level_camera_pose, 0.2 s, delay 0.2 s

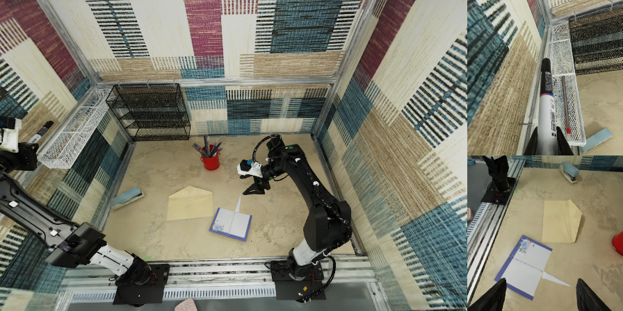R 26 672 396, -80 59 -11, -12 2 99, 69. L -626 436 397, -23 42 88, 95 31 10, 16. Camera 906, -2 78 63, 100 2 0
R507668349420559489488502599069 L344609349477542588595531510016

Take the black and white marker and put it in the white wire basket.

R507666350419558491489500599070 L344617349483550585598520507000
